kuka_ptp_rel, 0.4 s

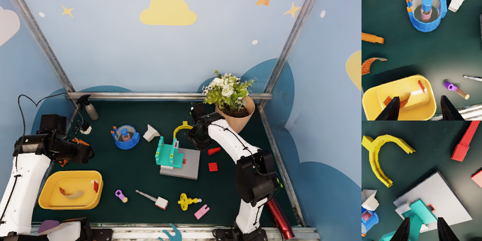R joints 24 104 88 -57 -4 73, 370 -137 131, 23 16 -96, -72 -63 -28, 39. L joints 6 68 74 -72 9 19, 260 308 231, 41 -10 -91, -26 -97 -1, 55. Camera -117 -63 898, 63 0 -77, 0 -100 0

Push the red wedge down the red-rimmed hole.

R: PTP_REL {A1 1.97, A2 5.93, A3 1.09, A4 -0.91, A5 12.11, A6 7.30}
L: GRIP(56.2)
